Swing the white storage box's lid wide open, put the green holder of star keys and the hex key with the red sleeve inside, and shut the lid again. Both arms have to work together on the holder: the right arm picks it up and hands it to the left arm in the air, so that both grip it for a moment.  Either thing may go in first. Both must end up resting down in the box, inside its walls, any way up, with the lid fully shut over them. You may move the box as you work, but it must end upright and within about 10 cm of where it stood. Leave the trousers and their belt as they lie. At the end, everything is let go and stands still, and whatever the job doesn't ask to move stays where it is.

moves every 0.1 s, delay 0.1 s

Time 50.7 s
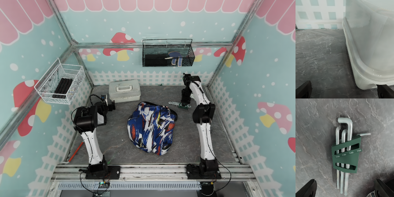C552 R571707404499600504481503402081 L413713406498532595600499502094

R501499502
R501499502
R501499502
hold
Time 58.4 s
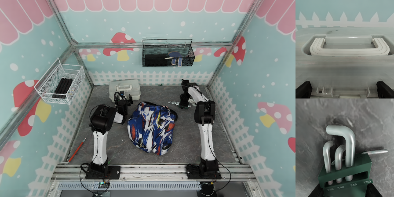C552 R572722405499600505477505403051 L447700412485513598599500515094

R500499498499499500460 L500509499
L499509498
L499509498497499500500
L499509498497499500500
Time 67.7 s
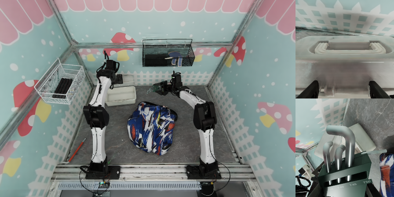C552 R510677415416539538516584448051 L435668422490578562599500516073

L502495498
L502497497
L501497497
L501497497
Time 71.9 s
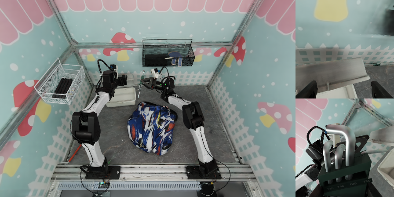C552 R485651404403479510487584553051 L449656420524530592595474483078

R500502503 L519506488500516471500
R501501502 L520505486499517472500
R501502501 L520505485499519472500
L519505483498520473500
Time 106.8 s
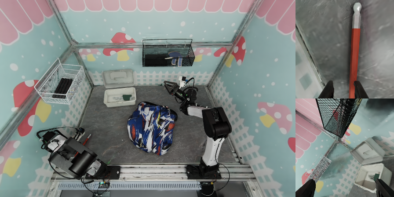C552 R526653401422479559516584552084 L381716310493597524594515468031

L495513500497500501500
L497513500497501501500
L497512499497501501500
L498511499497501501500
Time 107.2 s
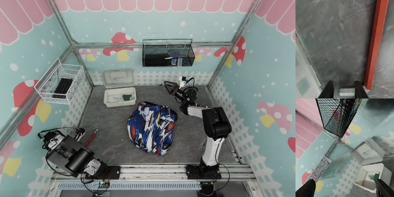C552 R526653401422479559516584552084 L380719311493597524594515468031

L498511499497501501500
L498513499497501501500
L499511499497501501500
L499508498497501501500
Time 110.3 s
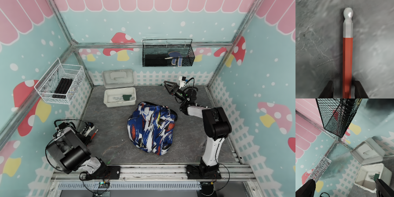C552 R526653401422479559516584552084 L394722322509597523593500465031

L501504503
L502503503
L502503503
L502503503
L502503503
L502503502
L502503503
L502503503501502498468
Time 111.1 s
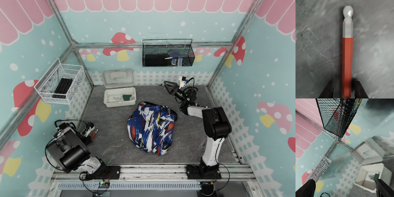C552 R526653401422479559516584552084 L394722322509597523594500465031

L502503502501502498468
L502503501500501499488
L504503500500501498489
L504503500500501498489
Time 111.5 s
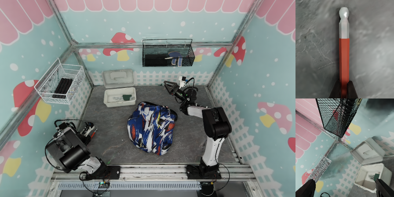C552 R526653401422479559516584552084 L394722323508597524593501464011

L504503500
L504502500
L504502500
L504503500
L504502500
L504503500
L504503500
L504503500
L505491503
L506480505
L509462510
L506444516501502500490
L511443523502507504490
L520452523502513506490
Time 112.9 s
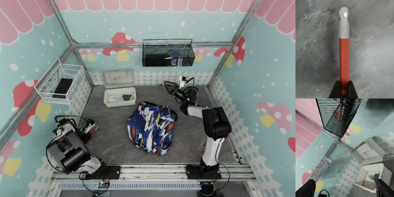C552 R526653401422479559516584552084 L396711329510597524592501460011

L529472519500518506490
L529484516499520507490
L523487519501521510490
L520485525503523511490
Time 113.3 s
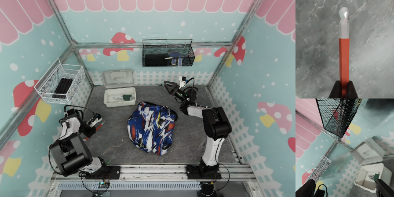C552 R526653401422479559516584552084 L408707334513597520580502440011

L517483532505524512490
L516482538506524511490
L508485529506517509490
L505485532506515508490
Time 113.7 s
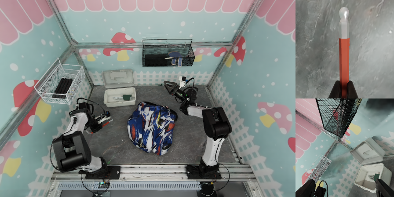C552 R526653401422479559516584552084 L417705343513597519562508422011

L506484536506515507490
L507482542506516507490
L510482545506516506490
L508481545506515504490
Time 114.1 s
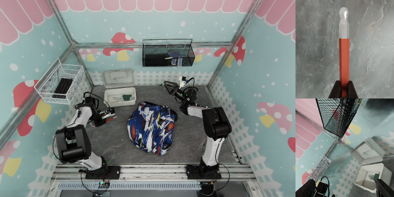C552 R526653401422479559516584552084 L421704353513597520550511414011

L507482547506514503490
L505484536505511503490
L507484535505511502490
L509484536505512500490
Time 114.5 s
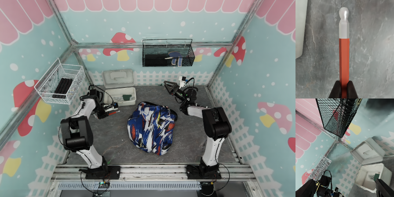C552 R526653401422479559516584552084 L423702365514597521539514409011

L511483544505513499490
L509484536505510499490
L511484534506510499490
L512484534506511499490
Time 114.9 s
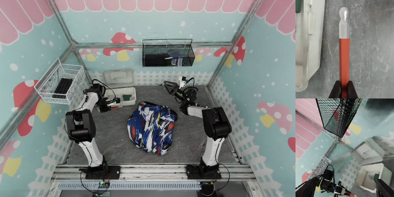C552 R526653401422479559516584552084 L425701377517596522530517406011

L514484543507512498490
L511486533506510499490
L511487532506510499490
L512486533506511499490
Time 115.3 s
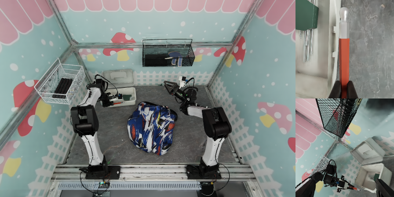C552 R526653401422479559516584552084 L428700388520595524522520404011

L513485541508511499490
L514487540509511499490
L513489532508510499490
L511489526507509499490
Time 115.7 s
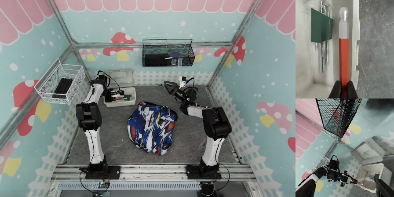C552 R526653401422479559516584552084 L432700401524593528512526404011

L508488523507508499490
L507488519507507500490
L506487514506505500490
L506488512505505500490
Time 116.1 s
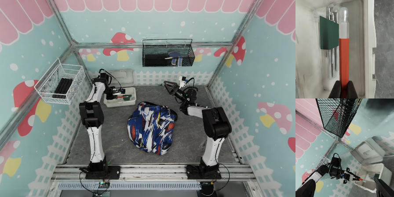C552 R526653401422479559516584552084 L433700405525592529508528404011

L506488513506505499490
L506488515506504499490
L506489514506504500490
L506488515506504500490
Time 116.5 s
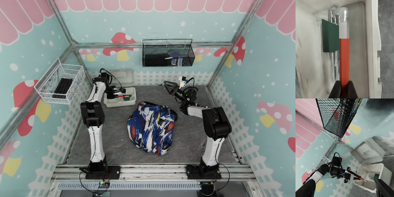C552 R526653401422479559516584552084 L433700407526592530506529404011

L506488512506504500490
L504488510505503500490
L503488507505503500490
L503488507505502500490
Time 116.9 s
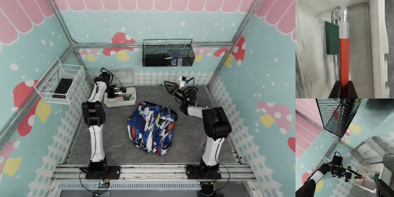C552 R526653401422479559516584552084 L434701409527592530504530405011

L503488506504502499490
L503488506504502499490
L502488506504502500490
L502492504503501500490
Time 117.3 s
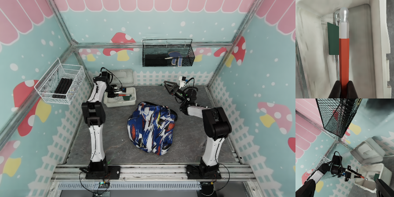C552 R526653401422479559516584552084 L435698410527591533503533406011

L501497501
hold
hold
hold
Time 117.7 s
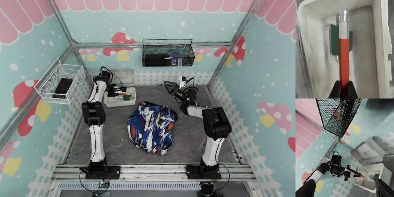C552 R526653401422479559516584552084 L435698411528590533502534406011

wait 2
L500507500499501500490
L500516499497501500490
L500529498494502501490
L500539497492503501490
L500537497492503501490
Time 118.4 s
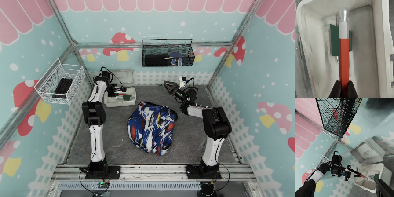C552 R526653401422479559516584552084 L435702411528591530501532405011

L500533497493503501490
L500524498495502501490
L500520499496502501490
L500518499496502501490
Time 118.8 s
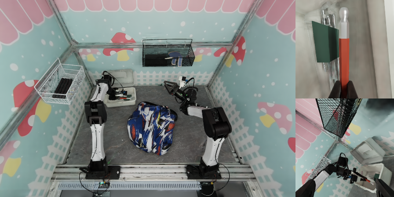C552 R526653401422479559516584552084 L435711410528593524498526403011

L500515499497501501490
L500513498497501501490
L500512498497501501490
L500515497496501501490
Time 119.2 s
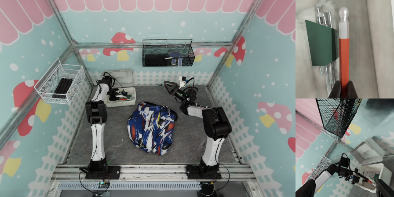C552 R526653401422479559516584552084 L435713410528593523497525403011

L500518497495501501490
L500518498496501501490
L500513498497501501490
L500509497497501501514
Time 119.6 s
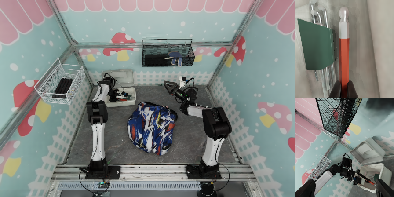C552 R526653401422479559516584552084 L435716410528593521496523403011

L499507497497501501513
L499507498497500501511
L499509496496500501500
L500513493495500501500
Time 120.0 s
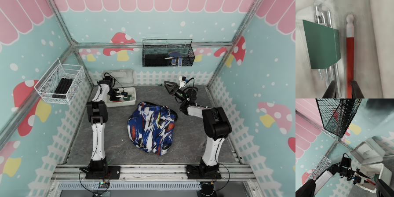C552 R526653401422479559516584552084 L435715412528593523496526403023

L499513492495500501500
L499509494496500501500
L499505495
L498504497
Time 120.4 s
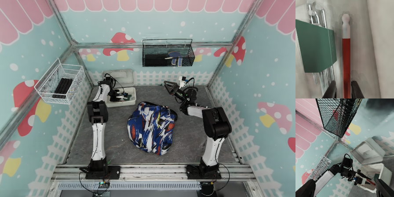C552 R526653401422479559516584552084 L435718410529594519495522402023

L498501499
hold
hold
hold
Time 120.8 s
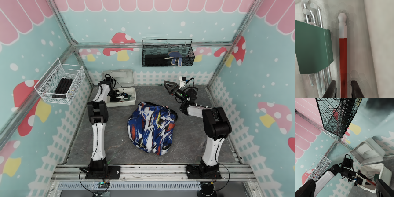C552 R526653401422479559516584552084 L435718410528594519495521402023

hold
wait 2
L500488501503499500500
L500476502505497499500
L499457504510496499500
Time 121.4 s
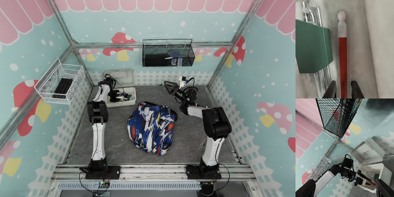C552 R526653401422479559516584552084 L435719409528594518495520402023

L499433509516494499500
L499423517523494501506
L498423528528493504506
L498437534530494507500
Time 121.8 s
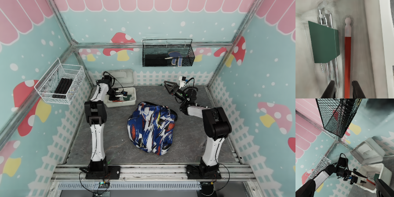C552 R526653401422479559516584552084 L435705410526592531498532405029

L499451538530494508500
L499458539530493509500
L497454541532492509500
L495446542535491508500
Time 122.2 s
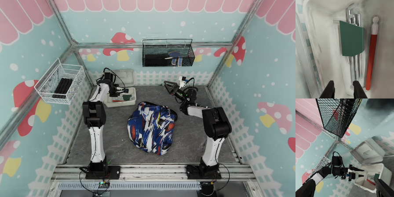C552 R526653401422479559516584552084 L436701418516585549497550414029

L494438543538491507500
L494433541539490506500
L495431540539490505500
L496430536540490504500
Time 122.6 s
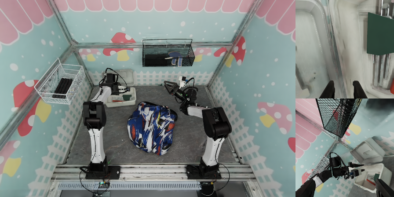C552 R526653401422479559516584552084 L435695427506571570496570429029

L496429533540489503500
L495427529540489501500
L495422526541489500500
L495428519534491498500
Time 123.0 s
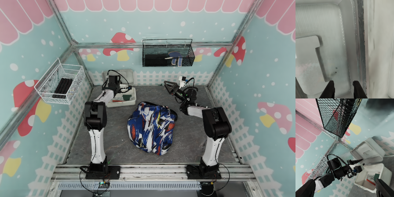C552 R526653401422479559516584552084 L435690435497552585496585448029

L496427514534491497500
L496425511535491497500
L497430507533492496500
L497432504531493496500
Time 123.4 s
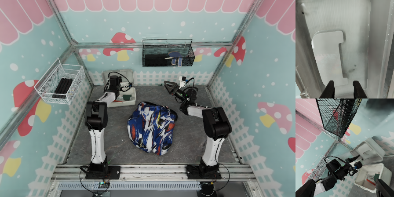C552 R526653401422479559516584552084 L435683439491534594497594466029

L497438502525494496500
L496446500520496496500
L496453498516497496500
L497458497514498496500
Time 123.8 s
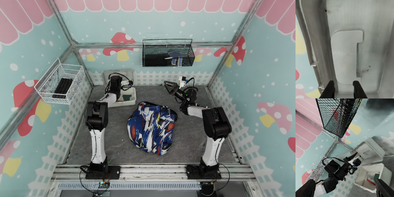C552 R526653401422479559516584552084 L435678440489523597498597477029

L497460497513498496500
L497460497512498496500
L498462498511498497500
L499469498509499498500
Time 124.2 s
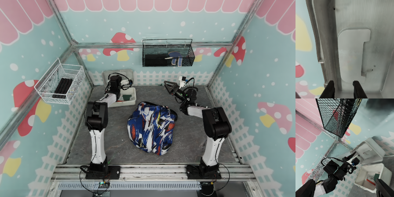C552 R526653401422479559516584552084 L435673440488518598501598482029

L499482499506499499500
L500497500
L500507501
L500510501
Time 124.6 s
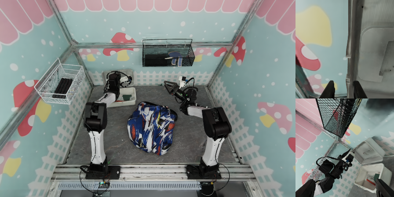C552 R526653401422479559516584552084 L434666439487510599502599490029

L501509501
L501509501
L501509501
L501508501
L501508501
L500508501
L500508501
L500507501
L500507501
L500507501
L500506501
L500504500
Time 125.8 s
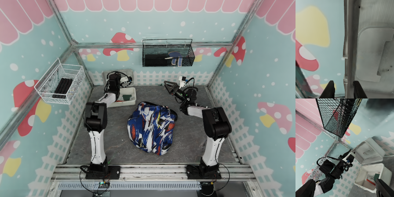C552 R526653401422479559516584552084 L434667440487512598502599488029

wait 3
L500498500
L499499506499501500500
L499500512497501500500
L498501521495500499500
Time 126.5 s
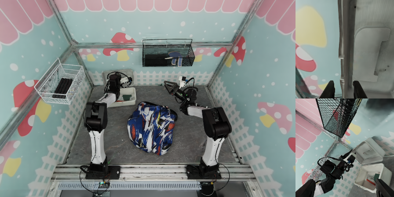C552 R526653401422479559516584552084 L434670440487514598502599486029

L497498524495500499500
L497497520496501499500
L497499516496501499500
L497500514496501499500
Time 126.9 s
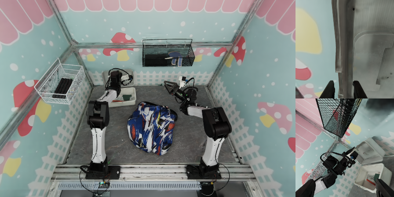C552 R526653401422479559516584552084 L435670447487518597502598482029

L496500514496501498500
L495498512497501498500
L494497510497500498500
L494496510
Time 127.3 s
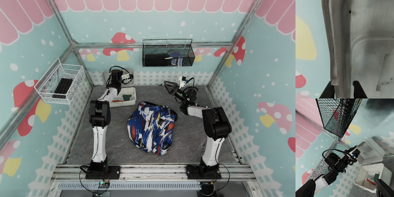C552 R526653401422479559516584552084 L435671450487523597501597477029

L493496510498500498500
L493496508
L493497505
L495496503
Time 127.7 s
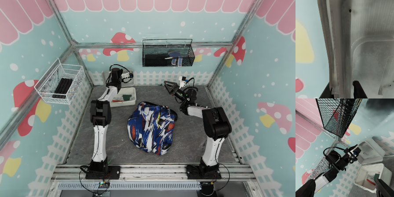C552 R526653401422479559516584552084 L435672452487525596501597475029

L496494503501501498495
L496493503501501498495
L496493503501501498494
L496495502501500498494
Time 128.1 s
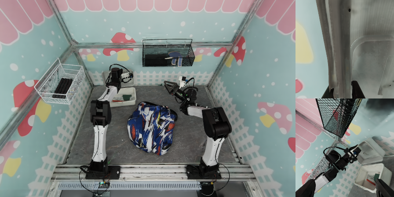C552 R526653401422479559516584552084 L434672453488525596502597475023

L497496501501500498494
L499497501501500499494
L500497501501500499494
L501498501501500500494
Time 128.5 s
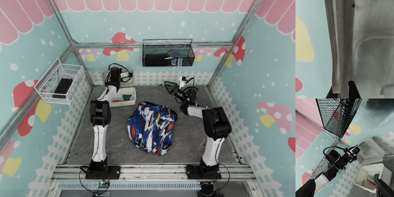C552 R526653401422479559516584552084 L433671453488525596503597475014

L500500500500500500495
L500500500500500500495
hold
hold
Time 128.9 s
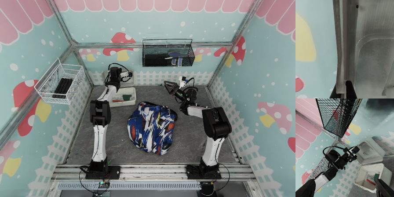C552 R526653401422479559516584552084 L433670453488524596504597476009

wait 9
L501501497
L501500495501500501500
L501499490503500501500
L502497485504500501500
